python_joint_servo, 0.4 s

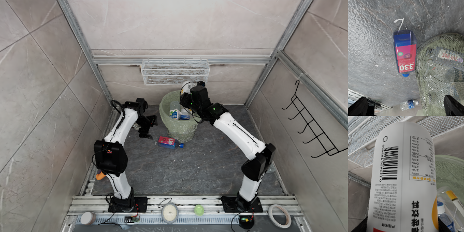R joints 38 106 112 -32 16 42, 460 -13 358, 85 30 -43, 5 -86 -51, 65. L joints -9 105 99 -76 22 -85, 358 182 187, 6 -40 -92, 96 -24 17, 89. Camera -114 57 902, 64 0 -77, 0 -100 0
right.servo_j([0.658, 1.850, 1.950, -0.557, 0.278, 0.732])
right.gripper.move(0.065)
left.servo_j([-0.164, 1.835, 1.735, -1.331, 0.389, -1.484])
left.gripper.move(0.089)

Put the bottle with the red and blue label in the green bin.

right.servo_j([0.657, 1.957, 2.043, -0.675, 0.285, 0.701])
right.gripper.move(0.042)
left.servo_j([-0.226, 1.853, 1.505, -0.993, 0.371, -1.586])
left.gripper.move(0.084)
